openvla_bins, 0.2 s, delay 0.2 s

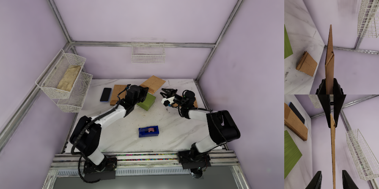R 146 -21 832, -82 -46 33, 20 -77 -60, 34. L 33 -37 811, 54 -45 71, 19 -76 -62, 6. Camera 875, 3 -61 -79

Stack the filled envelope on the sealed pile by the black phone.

135 129 134 116 123 122 166 83 131 145 131 117 109 0
